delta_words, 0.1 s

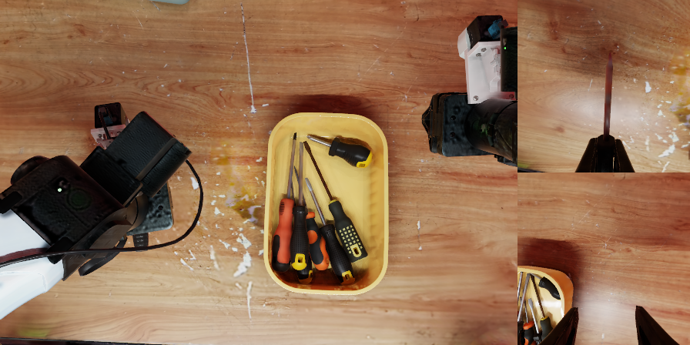R 246 633 186, -12 93 36, 99 10 7, 51. L -148 664 82, -3 99 16, 99 0 16, 14. Camera 763, 1 98 18, 100 -1 0

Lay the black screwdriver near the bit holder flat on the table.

R left 20 down 6 near 26 tipnear 17 tipleft 2 close 6 L left 40 down 5 cw 4 close 14
